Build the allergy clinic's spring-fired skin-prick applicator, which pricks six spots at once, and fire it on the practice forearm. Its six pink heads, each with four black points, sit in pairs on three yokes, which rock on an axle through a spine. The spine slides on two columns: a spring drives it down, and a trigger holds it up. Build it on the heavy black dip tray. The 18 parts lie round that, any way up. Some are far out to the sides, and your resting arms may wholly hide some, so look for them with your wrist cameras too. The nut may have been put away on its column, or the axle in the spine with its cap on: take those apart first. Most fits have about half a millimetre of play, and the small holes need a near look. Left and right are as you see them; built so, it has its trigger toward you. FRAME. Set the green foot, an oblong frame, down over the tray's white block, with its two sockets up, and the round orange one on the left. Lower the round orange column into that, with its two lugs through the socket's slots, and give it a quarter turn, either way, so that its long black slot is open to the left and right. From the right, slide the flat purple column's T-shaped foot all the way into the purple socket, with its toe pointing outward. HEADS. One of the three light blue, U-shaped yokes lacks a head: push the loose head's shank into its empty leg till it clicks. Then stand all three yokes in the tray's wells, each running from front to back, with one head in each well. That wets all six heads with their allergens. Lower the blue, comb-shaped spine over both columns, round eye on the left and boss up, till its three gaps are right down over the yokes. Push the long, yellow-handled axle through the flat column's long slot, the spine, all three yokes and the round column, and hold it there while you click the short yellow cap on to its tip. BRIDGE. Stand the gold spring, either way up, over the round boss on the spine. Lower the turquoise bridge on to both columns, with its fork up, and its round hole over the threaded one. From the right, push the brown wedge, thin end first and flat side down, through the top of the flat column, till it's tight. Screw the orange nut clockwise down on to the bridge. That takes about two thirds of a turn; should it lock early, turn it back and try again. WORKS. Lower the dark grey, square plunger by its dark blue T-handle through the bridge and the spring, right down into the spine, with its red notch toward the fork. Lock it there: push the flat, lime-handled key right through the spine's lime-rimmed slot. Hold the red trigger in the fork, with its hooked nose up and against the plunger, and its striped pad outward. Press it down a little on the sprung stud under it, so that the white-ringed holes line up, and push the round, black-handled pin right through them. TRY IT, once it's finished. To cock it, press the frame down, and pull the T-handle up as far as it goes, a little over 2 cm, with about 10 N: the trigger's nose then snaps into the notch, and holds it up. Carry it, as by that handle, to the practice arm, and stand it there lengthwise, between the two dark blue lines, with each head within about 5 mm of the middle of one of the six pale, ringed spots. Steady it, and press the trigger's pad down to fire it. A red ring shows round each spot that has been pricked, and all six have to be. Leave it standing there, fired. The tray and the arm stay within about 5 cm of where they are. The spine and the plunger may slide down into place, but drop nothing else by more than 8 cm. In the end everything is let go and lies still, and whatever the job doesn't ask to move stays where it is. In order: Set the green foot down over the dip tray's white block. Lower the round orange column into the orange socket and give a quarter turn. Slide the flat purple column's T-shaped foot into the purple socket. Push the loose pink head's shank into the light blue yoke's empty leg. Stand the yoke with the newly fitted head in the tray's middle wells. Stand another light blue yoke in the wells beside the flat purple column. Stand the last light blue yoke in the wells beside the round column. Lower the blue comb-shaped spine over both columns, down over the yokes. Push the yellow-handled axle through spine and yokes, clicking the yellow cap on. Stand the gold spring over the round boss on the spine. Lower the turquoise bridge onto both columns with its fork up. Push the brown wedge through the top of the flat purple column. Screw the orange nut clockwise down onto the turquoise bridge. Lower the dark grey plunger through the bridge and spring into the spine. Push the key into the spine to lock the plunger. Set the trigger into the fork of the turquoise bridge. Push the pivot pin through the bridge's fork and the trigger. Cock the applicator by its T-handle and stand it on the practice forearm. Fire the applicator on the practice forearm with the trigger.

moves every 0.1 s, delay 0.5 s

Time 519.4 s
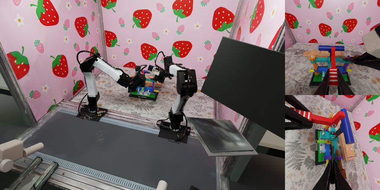C535 R521671545448563558535454581010 L500664538532514594595493469017

R500503505 L494512508502497507490
R500505505502500499491 L494514508502497508490
R500504503 L495512507502497507490
R500501502 L496509505502498507490
R500498501503500499491 L496507504502498506490
